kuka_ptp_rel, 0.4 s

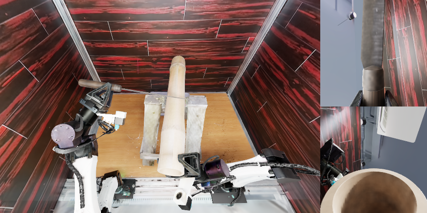R joints 90 72 36 85 4 -96, 7 30 461, 6 67 74, -9 -74 67, 76. L joints 14 46 61 28 47 82, 223 234 566, 67 -59 45, 59 7 -80, 25. Camera -118 58 878, 63 0 -78, -1 -100 -1

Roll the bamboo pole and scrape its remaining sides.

R: PTP_REL {A1 0.19, A2 -0.04, A3 -0.04, A4 0.01, A5 0.13, A6 -0.14}
R: GRIP(35.7)
L: PTP_REL {A1 -5.58, A2 5.95, A3 -4.76, A4 7.33, A5 -4.27, A6 5.48}
L: GRIP(0.0)
